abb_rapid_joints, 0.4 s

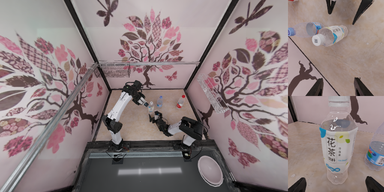R joints 59 97 23 60 38 8, 281 -37 109, 92 33 -19, 34 -94 1, 93. L joints -29 104 120 -85 14 106, 320 82 281, 22 -37 -90, -63 65 -42, 46. Camera -126 63 894, 64 0 -77, -1 -100 -1
T_ROB_R: MoveAbsJ [59.2,97.2,22.9,60.0,37.9,8.3], vmax, fine, tool0;
T_ROB_R: g_MoveTo 92.6;
T_ROB_L: MoveAbsJ [-29.2,104.0,120.4,-84.5,13.7,105.9], vmax, fine, tool0;
T_ROB_L: g_MoveTo 46.0;

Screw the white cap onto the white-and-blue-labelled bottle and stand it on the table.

T_ROB_R: MoveAbsJ [60.4,95.8,22.6,57.3,39.0,9.5], vmax, fine, tool0;
T_ROB_R: g_MoveTo 93.2;
T_ROB_L: g_MoveTo 46.4;
